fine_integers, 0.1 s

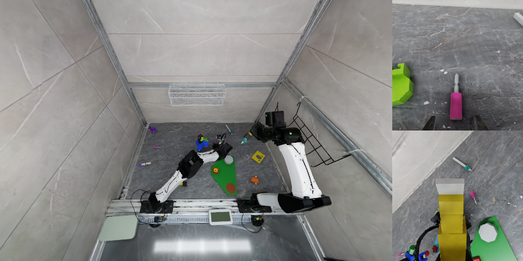R 329 -276 365, 68 7 -73, -46 -73 -50, 17. L 457 -118 43, 86 5 -50, 6 -100 0, 34. Camera -122 65 910, 65 -1 -76, -1 -100 0
32938,-27559,36486,-24815,9290,-9334,1688,45671,-11803,4340,-26969,-771,-15498,3439

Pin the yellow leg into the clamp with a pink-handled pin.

32920,-27562,36486,-24815,9290,-9334,0,46713,-11944,3141,-27090,-463,-15463,3360
